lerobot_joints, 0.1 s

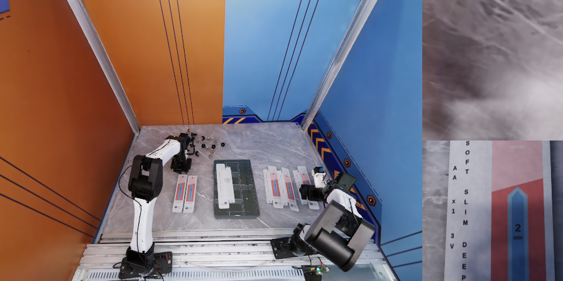R joints -49 67 29 -23 -21 -34, 211 -458 52, 55 -10 -83, -18 -98 0, 94. L joints -20 130 103 -64 1 -11, 402 161 27, -3 1 -100, -14 -99 0, 27. Camera -123 35 847, 67 -4 -74, -10 -99 -3
{"right_j1.pos": -49.4, "right_j2.pos": 67.4, "right_j3.pos": 28.7, "right_j4.pos": -23.3, "right_j5.pos": -20.6, "right_j6.pos": -33.7, "right_grip.pos": 98, "left_j1.pos": -19.8, "left_j2.pos": 129.9, "left_j3.pos": 103.2, "left_j4.pos": -64.1, "left_j5.pos": 1.0, "left_j6.pos": -11.1, "left_grip.pos": 28}

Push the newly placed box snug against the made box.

{"right_j1.pos": -49.4, "right_j2.pos": 67.4, "right_j3.pos": 28.7, "right_j4.pos": -23.3, "right_j5.pos": -20.6, "right_j6.pos": -33.7, "right_grip.pos": 98, "left_j1.pos": -20.2, "left_j2.pos": 128.8, "left_j3.pos": 102.6, "left_j4.pos": -64.2, "left_j5.pos": 1.3, "left_j6.pos": -11.6, "left_grip.pos": 28}
